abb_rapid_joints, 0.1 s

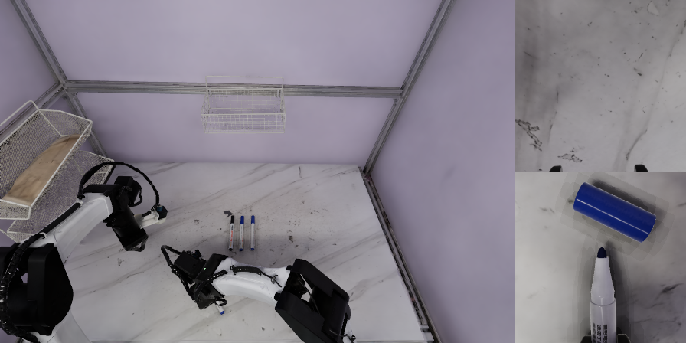R joints 62 118 83 -43 7 27, 216 66 14, 18 12 -98, 56 -83 0, 12. L joints -1 104 82 -67 -1 48, 338 302 86, 0 1 -100, -75 -66 -1, 36. Camera -43 -49 823, 68 -3 -73, -1 -100 2
T_ROB_R: MoveAbsJ [61.8,118.1,82.9,-43.1,6.6,27.4], vmax, fine, tool0;
T_ROB_R: g_MoveTo 11.5;
T_ROB_L: MoveAbsJ [-0.7,103.8,81.8,-67.4,-0.6,47.6], vmax, fine, tool0;
T_ROB_L: g_MoveTo 35.9;

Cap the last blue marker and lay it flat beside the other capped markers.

T_ROB_R: MoveAbsJ [59.5,114.9,87.8,-51.6,3.8,24.6], vmax, fine, tool0;
T_ROB_R: g_MoveTo 0.0;
T_ROB_L: MoveAbsJ [-2.6,103.1,80.9,-67.2,-0.6,47.9], vmax, fine, tool0;
T_ROB_L: g_MoveTo 36.5;
